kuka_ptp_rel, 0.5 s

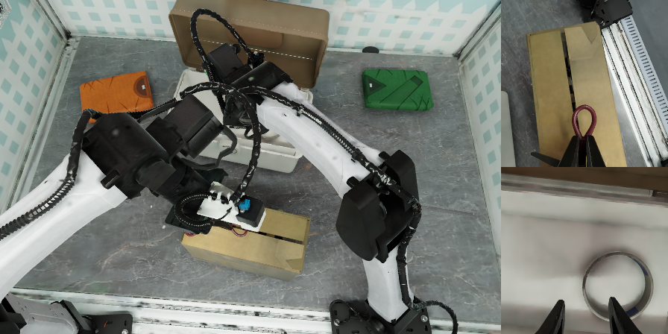R joints 37 122 112 -62 16 42, 420 -58 145, 41 -6 -91, -16 -99 0, 35. L joints -48 95 96 -78 30 65, 164 -3 241, -25 -48 -84, -90 44 2, 10. Camera 19 -34 807, 39 -2 -92, -4 -100 1

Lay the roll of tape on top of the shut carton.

R: PTP_REL {A1 -0.09, A2 0.79, A3 -5.04, A4 5.49, A5 -0.08, A6 0.35}
R: GRIP(35.1)
L: PTP_REL {A1 0.14, A2 -0.73, A3 -5.89, A4 4.42, A5 0.08, A6 0.13}
L: GRIP(0.0)
